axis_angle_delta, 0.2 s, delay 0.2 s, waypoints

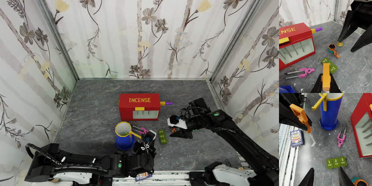R 187 -104 201, 1 73 -69, 100 -2 0, 41. L 142 0 197, 77 -53 -35, -56 -83 1, 12. Camera -123 75 891, 63 -2 -77, -1 -100 1

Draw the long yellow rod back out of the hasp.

right position: 0.0 0.0 0.1; rotation: -0.56 -0.46 0.69 0.4; gripper: 4.2
left position: -0.2 1.8 -3.2; rotation: 0.11 -0.02 0.99 3.4; gripper: 0.0
